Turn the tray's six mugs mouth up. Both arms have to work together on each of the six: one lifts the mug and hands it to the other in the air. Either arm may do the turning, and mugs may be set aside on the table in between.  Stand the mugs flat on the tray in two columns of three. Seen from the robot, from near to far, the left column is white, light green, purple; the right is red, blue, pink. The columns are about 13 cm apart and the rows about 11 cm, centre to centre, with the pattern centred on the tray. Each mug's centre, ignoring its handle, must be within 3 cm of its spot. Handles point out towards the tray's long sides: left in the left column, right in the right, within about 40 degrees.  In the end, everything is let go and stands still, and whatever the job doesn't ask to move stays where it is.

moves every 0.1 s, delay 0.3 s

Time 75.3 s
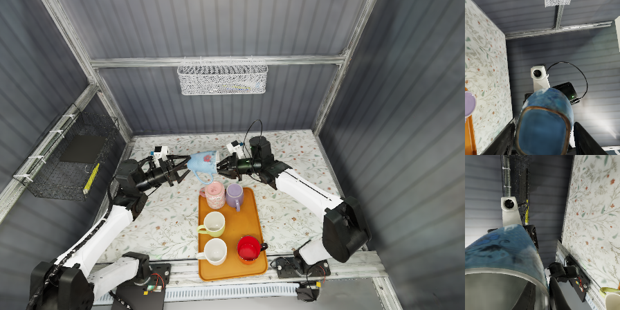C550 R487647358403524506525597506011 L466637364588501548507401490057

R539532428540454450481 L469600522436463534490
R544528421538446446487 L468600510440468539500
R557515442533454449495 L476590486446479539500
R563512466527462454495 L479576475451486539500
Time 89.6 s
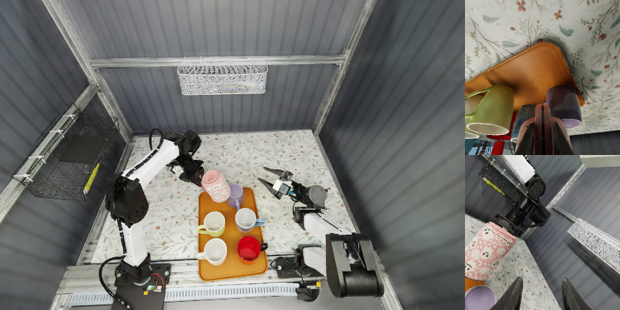C550 R531650356413478544547437562037 L470685367537591483541501591016

L572440496494507442490
L558441498495507449490
L545444499496507457490
L530449500498506467490
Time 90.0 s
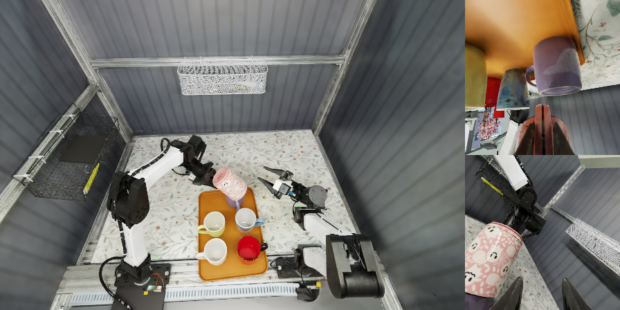C550 R531649357413478544547437561037 L488685364566571476541492591016

L520451500500505474490
L514454498501505478490
L511457496501505481490
L510459496501505482490
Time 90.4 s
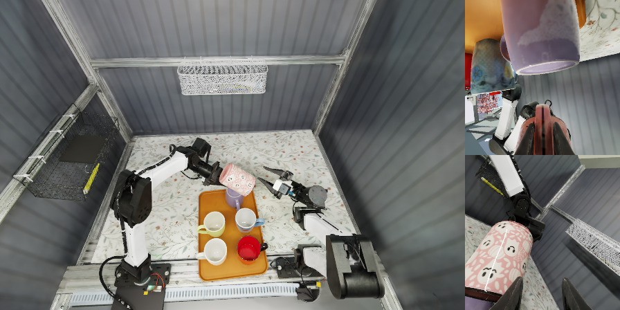C550 R531649356413478544547437561037 L501681365584547473538485591016

L510458496502506483490
L508460495502505484490
L507463495501505486490
L506467495502504488490
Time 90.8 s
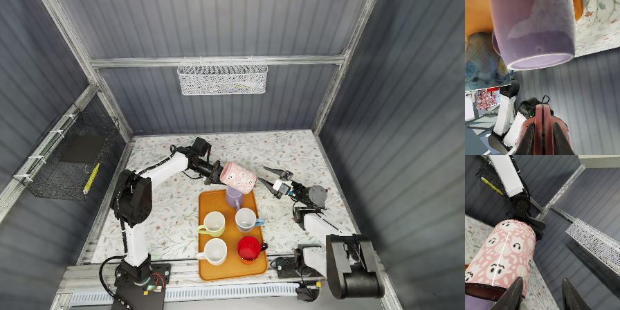C550 R531649356413478544547437561037 L502679365586543473537483591016

L504471495502504490490
L502477495501503493490
L501486496500502495490
L500495498
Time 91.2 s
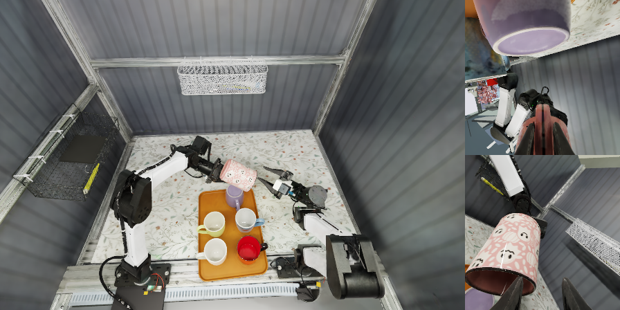C550 R531649356413478544547437561037 L504676366588537471538481591016

L499503499
L499506500
L499506500
L499506500
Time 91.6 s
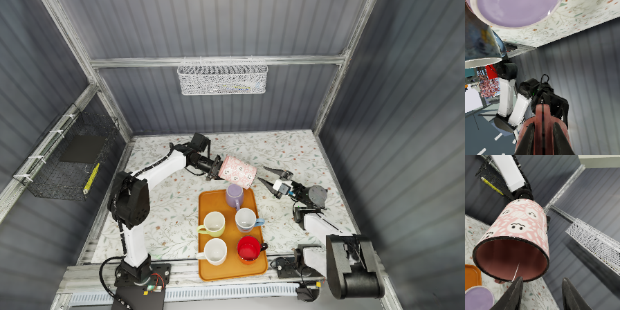C550 R531649356413478544547437561037 L505668364590530469539476589016

L499506500
L499506500
L499506500
L499506500
L499506500
L499506500
L499504501
L499503501
L500503501
L500503501
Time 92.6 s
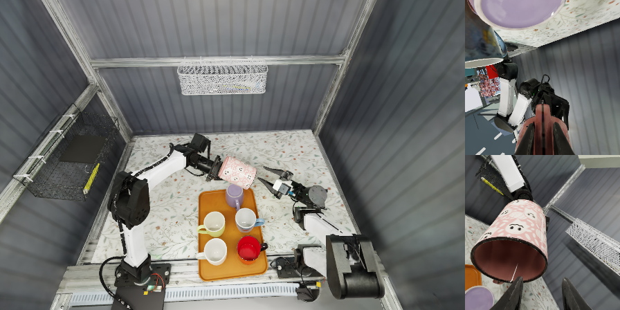C550 R531649356413478544547437561037 L505669364590530469539477589016

R493496504500499500500 L500503501
R486492508499498499500 L500502501
R479488513 L500502501
R476487518 L500502501
R480492518499504500500 L500502501
R485497518498505500500 L500502501
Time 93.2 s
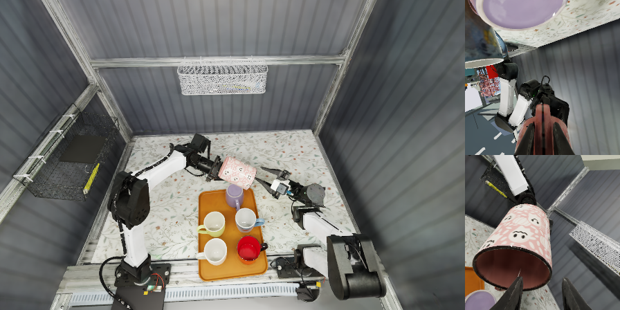C550 R528648356411479540544436563037 L505669364590530469539477589016

R494500517498506500490
R498499513499505500490
R501497510500504500480
R501497508500503501485
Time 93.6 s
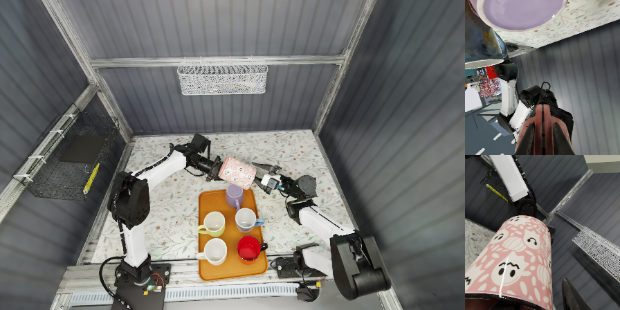C550 R520645358410479539543436564035 L505669364590531469538477589016

R501496507500502501487
R500495506500502501492
R500496504500501501485
R499498503498500501487 L500502501504501500490
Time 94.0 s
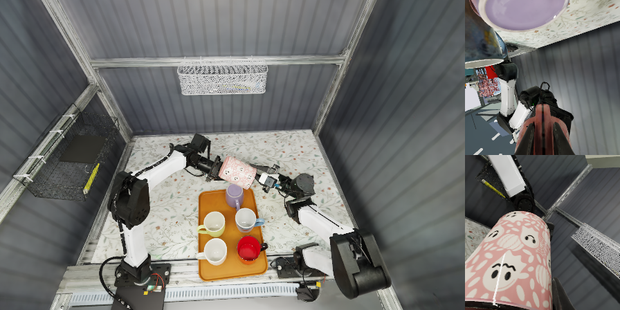C550 R520646360411480542544436563016 L505669364590531469538479590016

R499499501496499501489 L500503503506501500490
R499500500496498501490 L499502504507501500490
R499501500496498501490 L500502505507501500490
R500501499496498501490 L500502505507501499490
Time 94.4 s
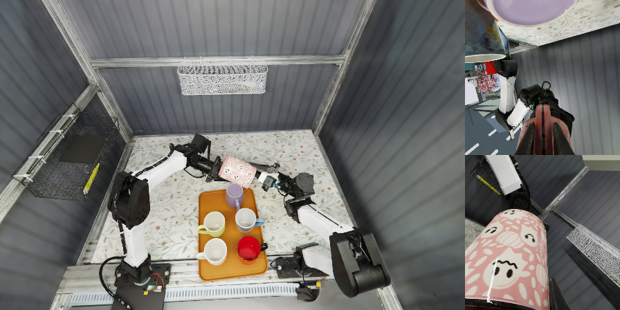C550 R520645362412479543546434559011 L505669363590530468538483591016

R500500499496498501490 L501501505506500500490
R500500499497499502490 L501501505505500500490
R499500499497499501491 L502501505504500500490
R500501499497499501491 L501501505504499500490
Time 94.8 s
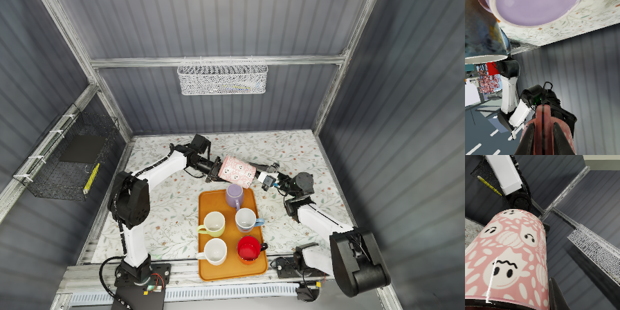C550 R520645362412479543545434560010 L505669363590530467539482590016

L501501505504499500490
L501501505503499500490
L501501505503499500490
L501501505503499500490
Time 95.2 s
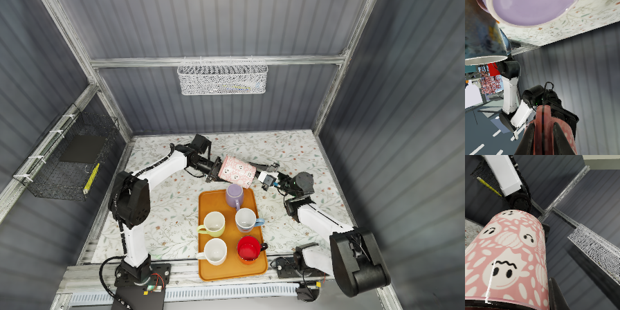C550 R520644362412479543545435561010 L505669362589530467540480590017

L501501505
L500501505
L500501505
L500501505
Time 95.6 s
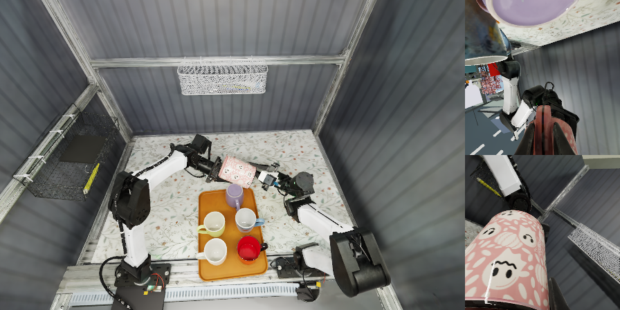C550 R520644362412479543546436561010 L505669362589530467540480589017

L500501505
L500501504
L499501504
L499501504
L499501503
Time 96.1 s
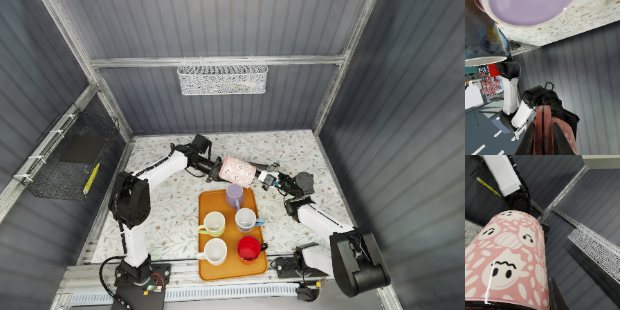C550 R520644362412479543546436561010 L505669362589530467540479589017

L499500503501499500535
L499500503501499500535
R498500498 L498500502497498501526
R497492493512499498493 L496499492486499503500
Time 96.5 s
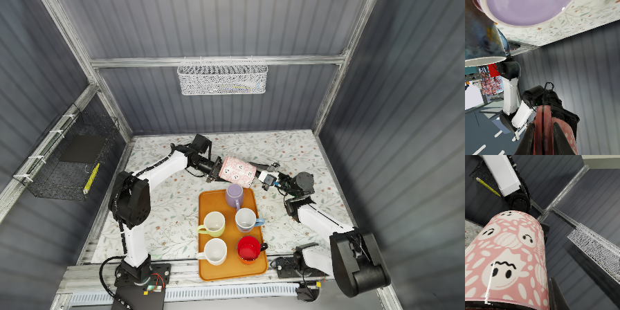C550 R520645362413479544546437562010 L506669363589531467540477589020

R500484496518502498493 L497502481481501504500
R503482500519505499493 L498503478479501504500
R512485498519505499493 L492502481480501504500
R521489496518505500493 L487501484482501504500
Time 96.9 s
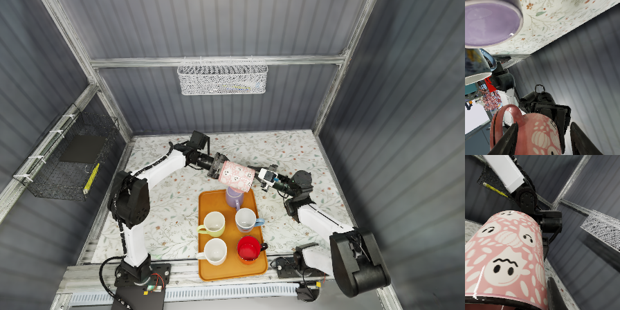C550 R519649361410486542543449574007 L505668370591533476537460584050

R539500490513504498493 L481501488488503506500
R553507484508502497493 L477500491494504507500
R555508481502501495493 L484509485503508512500
R547507479498498493493 L492524475509512519500
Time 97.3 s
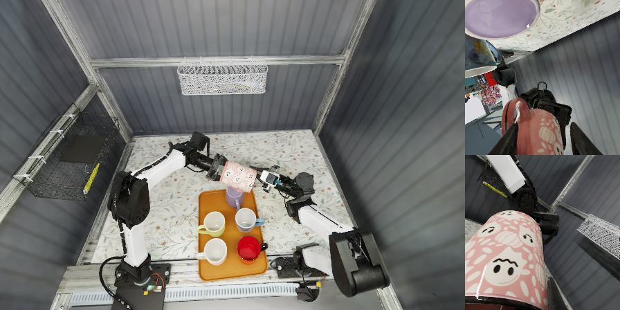C550 R521649361411484542544445571007 L505668368591533473538467587050

R533500497497500494493 L501537466515517525500
R524498518495505495493 L507543462520521529500
R518497551493514495493 L505546463523522531500
R517496575492523493493 L500545468525522532500
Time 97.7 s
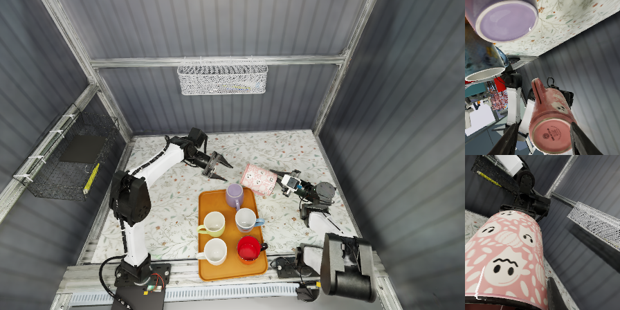C550 R540653359414486549548445569007 L501666368587539472543463582050

R514504593489530487493 L493544475526521532540
R512514600485534481493 L490542480527521533540
R509520596483535472493 L486539484528520534522
R506521588481533465493 L484536487528520535500
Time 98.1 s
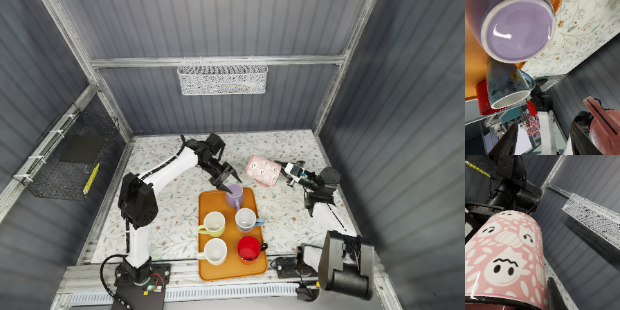C550 R544649370417493555550447569007 L508676357566568469571456555060

R503517570482529461493 L480531492529519535500
R501511556483524460493 L478527497530518535500
R504505535488518465493 L476521500529517534500
R506500522492512471493 L476515503528515533500
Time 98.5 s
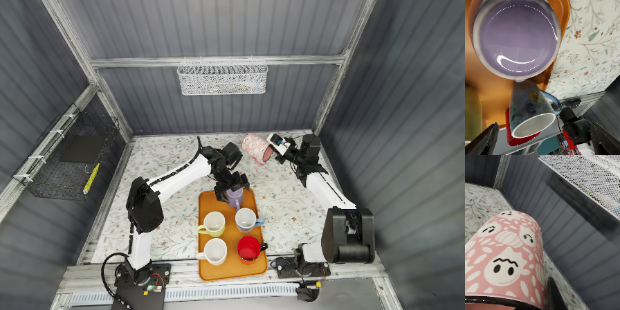C550 R542651399438522575559449563007 L511684351541589482590464525090

R510496510497507480493 L476510505523511529500
R509490506502503487493 L476508506518508525500
R505484505506499492493 L476506505512504519500
R501479507509497495493 L478506504507502515500
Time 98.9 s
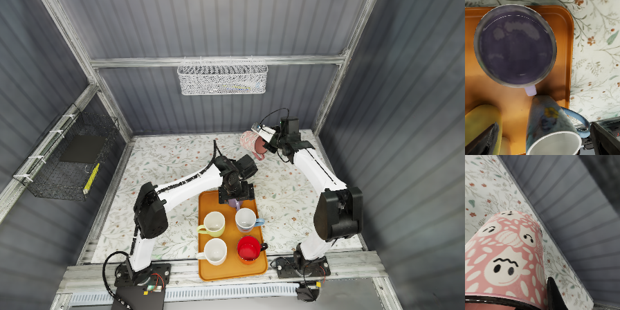C550 R540655409463552577554445564007 L511688349517598503598483500090

R498475508510496496493 L480505501503501513500
R497473509511495497493 L481506498501500512500
R497474509510496498493 L482506497500500511500
R497479507508497499493 L483506497500500510500
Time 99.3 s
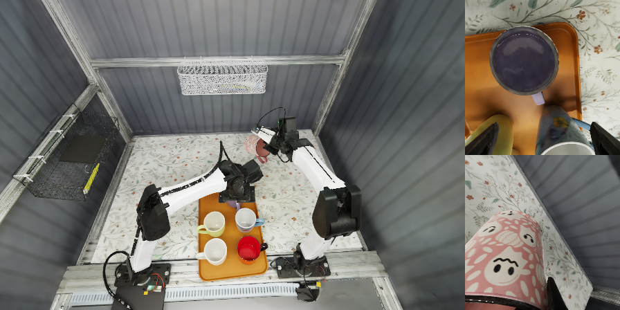C550 R542659408470559575553445565007 L510688351508599515600492494090

R497487505506498500493 L485505496500500509500
R497493503504498500493 L489504496500500507500
R498497501 L493503497499501505500
R498498500 L496502498
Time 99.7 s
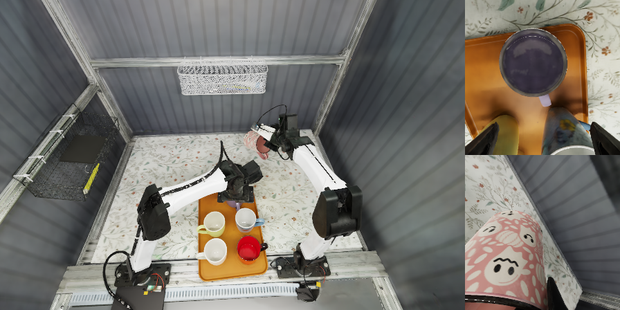C550 R542653410470555578549439562007 L508689351503599516600498494090

R498499499
hold
L501498501
L501498501
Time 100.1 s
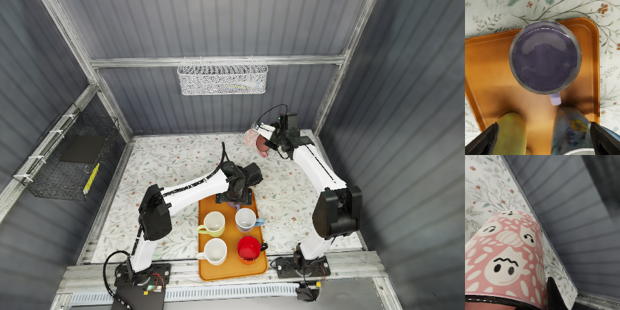C550 R542652411469553579548437561007 L505690350498599515600504493090

L501498501
L501498501
L501499501
hold
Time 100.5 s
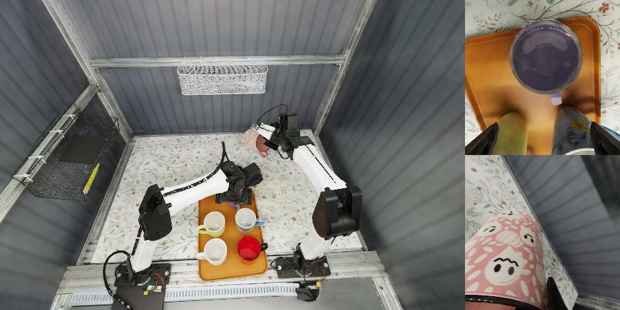C550 R542652411468553579548437561007 L505690350497599515600504493090

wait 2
L501505508
L500510515
L501517523
L501524529
L503526528
L505524524
L507519520
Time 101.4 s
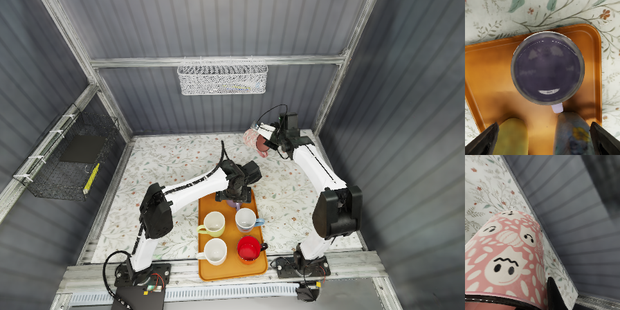C550 R542652411468553579548437561007 L505692353498599516600504492090

L507516518501501497500
L506514516
L504513515
L503511510
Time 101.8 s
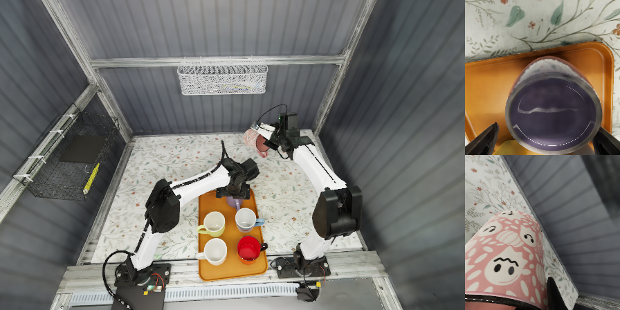C550 R541652411468553579548437561007 L505700361497599515600504493090

L502508507
L501505504
L501504503
L501504503499499500460
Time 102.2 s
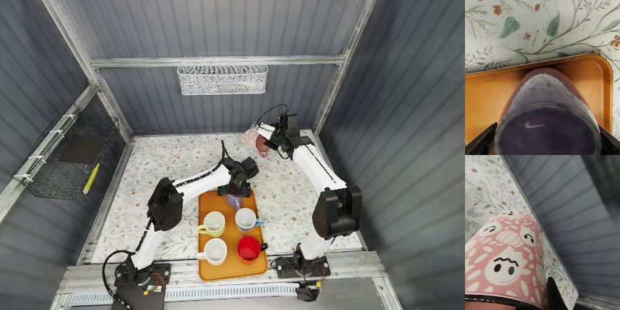C550 R541652411468553579548437561007 L506702364498599516600503492090

L501504503499499500460
L499504503499499500460
L499504502500499500460
L499504502500499500460
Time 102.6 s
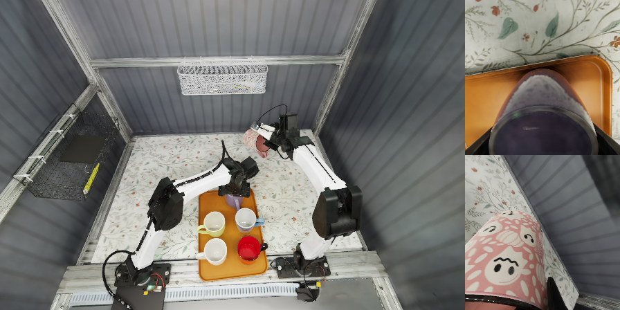C550 R541652411468553579548438561007 L506702365499599516600503492085

L499504502
L499504501
L499495503
L499486504
R496503498497498497494 L488470512499495497490
R493505496495496493494 L476454520498491494490
R484512488489491485494 L455445521497481488490
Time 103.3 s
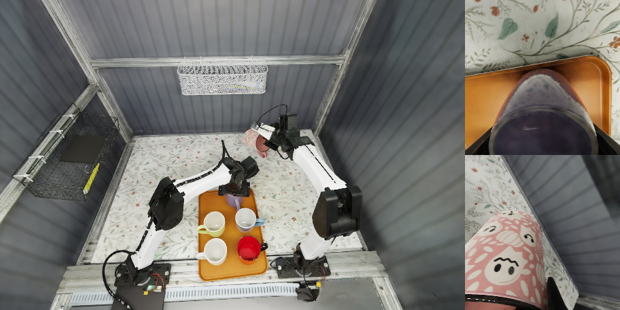C550 R541652411468553579548438561007 L506702365499599515600502492084

R477517483484486478494 L437439520497473483490
R472527476480481471494 L423442517499466479490
R471542467475478466494 L425445510499464474490
R474556455471477462494 L434455507503465471490
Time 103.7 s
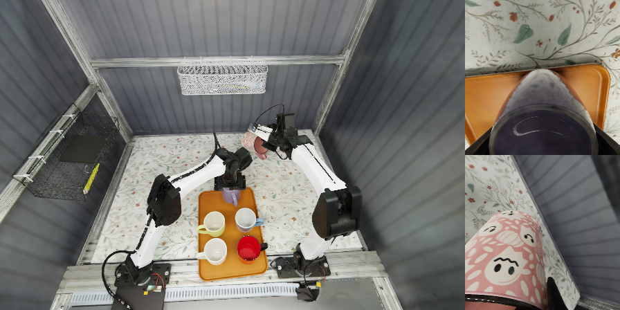C550 R539653409467556576544438565007 L502698368502600508600498499085

R477561447468476460494 L441465510505466469490
R482560441469475458494 L447473511508469470490
R486556437470474457494 L452474514511472471490
R491554432471473456494 L467474513513479476490
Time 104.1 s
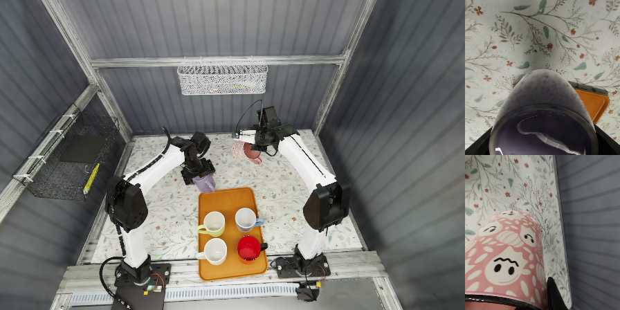C550 R523655401468575558509441581007 L467686376517598510588480543084

R495553429471472455494 L482473511514486480490
R501556432473475457494 L500474509512494485490
R507558435474479459494 L511476506510499489490
R519554451479486466494 L514478505509501491490
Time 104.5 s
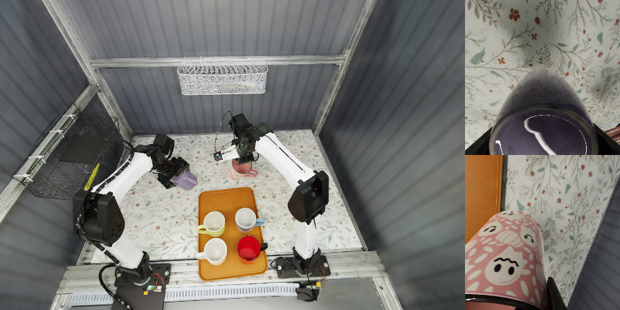C550 R511663388479590538475458587007 L446685378530594520566465567084

R527549466484492472494 L513479503508501493490
R534537478487496477494 L511480502508501493490
R536528484489497479494 L511480501507502494490
R533519486490497481494 L509482500507502495490
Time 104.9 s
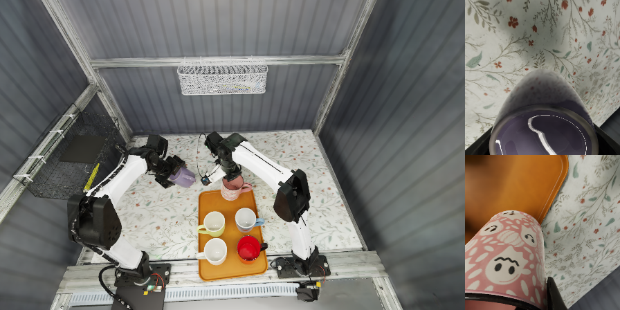C550 R499675373495598521447479582007 L443684380534590526558458569084

R533518485489497481494 L507486501505501496490
R534519483489497481494 L505493501503501498490
R535519482488497480494 L503500500
R533518482488498481494 L502503500
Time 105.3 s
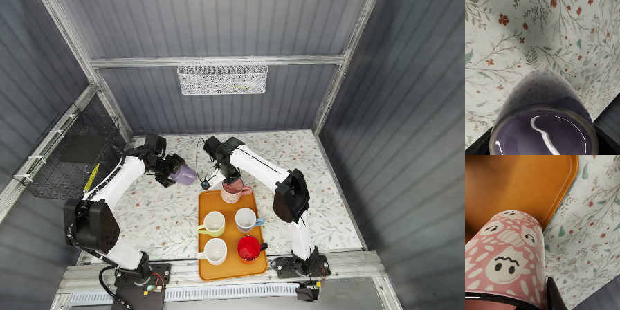C550 R499679372497598521445481582007 L445679380538587531557452567084

R530515482488499483494 L500503500
R525509481490499487494
R520502482491499491494
R516499483493500493494
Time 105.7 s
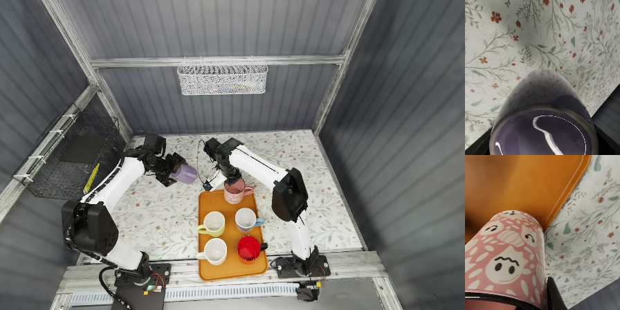C550 R501683372504598519443487581007 L446678380540586532556450566084

R513498485494500495494
R510498488495500496494
R507498491496500497494
R505498494498500498494
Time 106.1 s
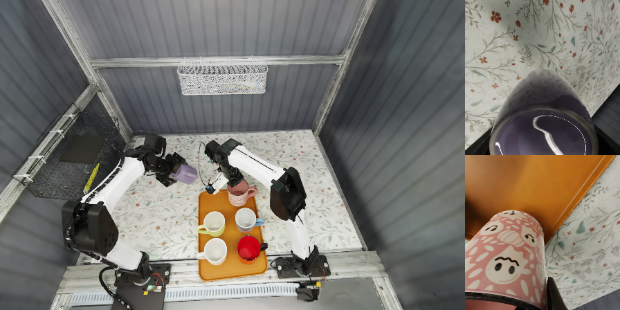C550 R505684370510598514442494581007 L446678380540586532556450566084

R502498496
R500498499
R499498499
R499498500
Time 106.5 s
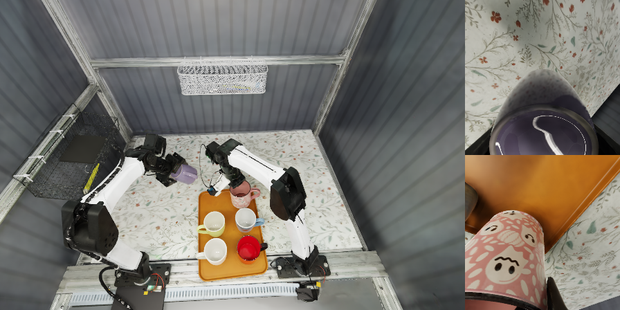C550 R507684368514598511442499581007 L446678380540586532556450566084

R499498500
R500498500
hold
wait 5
R498503500
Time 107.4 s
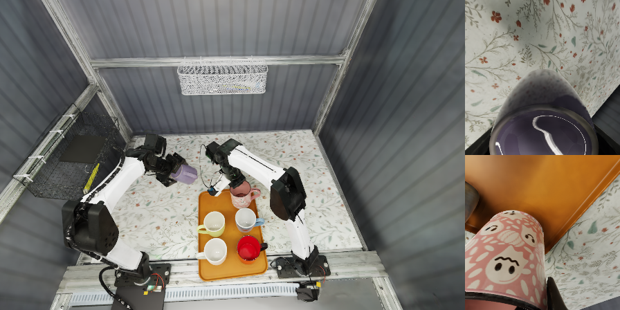C550 R507684368514598511442499581007 L446678380540586532556450566084

R496509500
R496512500
R496513502
R495512503
R495512503
R495511504
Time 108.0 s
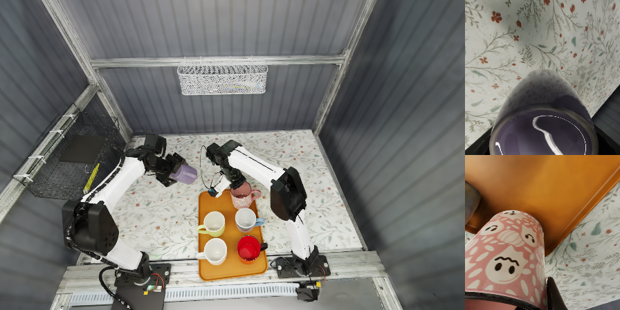C550 R508686367515598510442501581007 L446678380540586532556450566084

R495511503
R495507503
R495504503
R495502503501501502522
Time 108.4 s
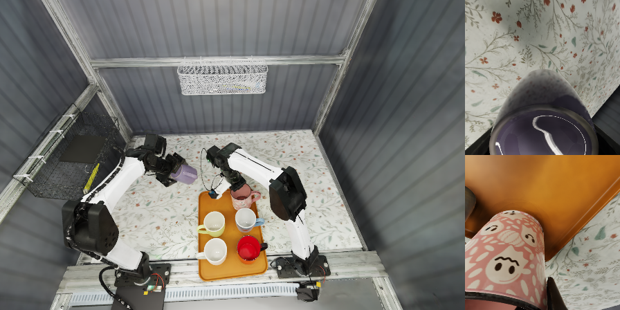C550 R508689367515598510442501581007 L446678380540586532556450566084

R495501503501501501522
R496502503501501501517
R495504503
R495506503
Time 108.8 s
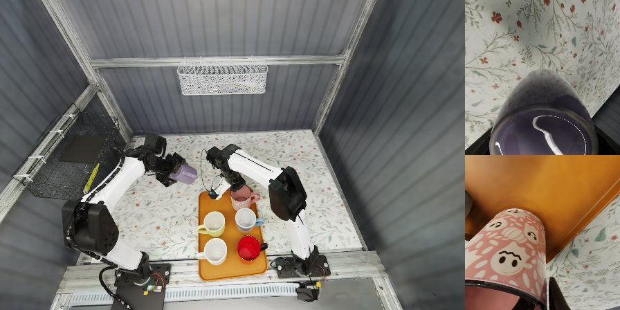C550 R508690367515598510442500581019 L446679380540586532556450566084

R495505503
R494496503
R494487503
R495470502501500504500
